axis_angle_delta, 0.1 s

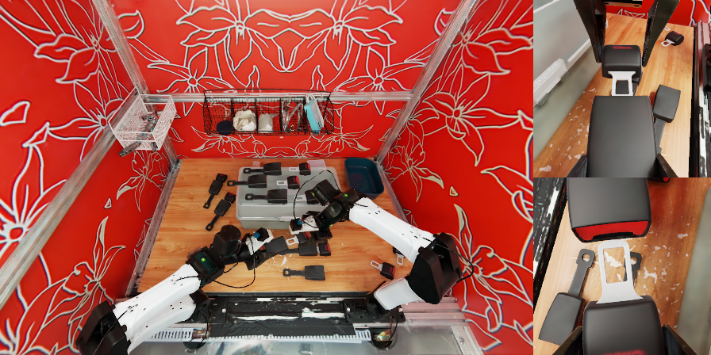R 212 -73 153, -11 48 -87, 97 25 2, 54. L 166 55 158, 30 -85 -43, -94 -34 2, 48. Camera -129 66 887, 65 0 -76, 0 -100 0

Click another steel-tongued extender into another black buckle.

right position: 0.1 0.4 -0.2; rotation: -0.47 -0.86 0.19 1.6; gripper: 1.3
left position: 0.1 -0.1 0.1; rotation: 0.25 -0.65 0.72 0.5; gripper: 0.4
